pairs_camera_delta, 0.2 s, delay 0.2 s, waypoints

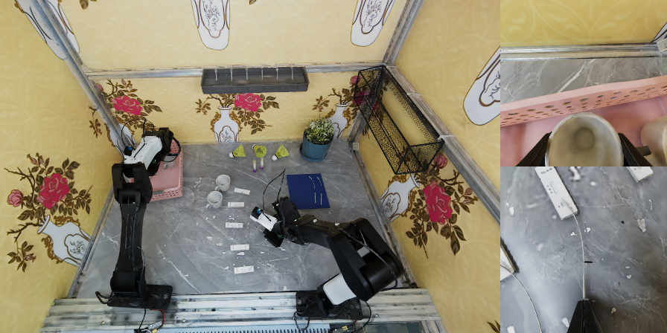R 62 252 902, -45 33 83, 50 -68 53, 1. L -475 12 1060, -68 46 57, 1 -78 63, 62. Camera 878, -3 -63 -77

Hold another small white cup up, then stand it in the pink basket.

R: position x=+0 y=+0 z=+0 rotation rx=+0.1 ry=-0.2 rz=+0.0 grip=+13 | L: position x=+0 y=-3 z=-2 rotation rx=+0.5 ry=-0.1 rz=+0.2 grip=+14
